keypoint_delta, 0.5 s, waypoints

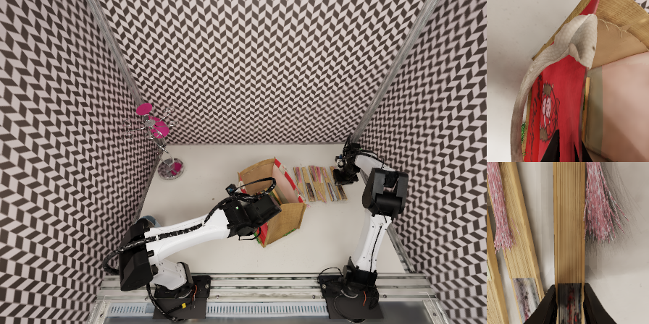R 469 850 556, 1 99 11, 100 -1 1, 25. L 26 679 351, 10 71 69, 74 -52 42, 12. Camera 872, -1 77 64, 100 1 0

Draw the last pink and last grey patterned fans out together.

R496470497486500501513499502 L500500500491506495509493505
